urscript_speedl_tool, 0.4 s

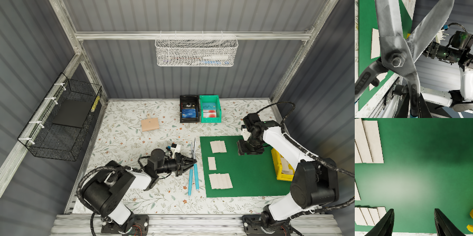R 320 806 402, -1 100 8, 100 1 4, 53. L 59 772 341, 97 16 20, 12 -97 20, 13. Camera 900, -2 79 61, 100 2 0

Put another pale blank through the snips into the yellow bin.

speedl(in_tool([-0.005, -0.230, 0.073, -0.01, -0.12, -0.07]), a=5) # right
rq_move(115) # right
speedl(in_tool([0.000, 0.000, 0.000, 0.00, 0.00, 0.00]), a=5) # left
rq_move(255) # left
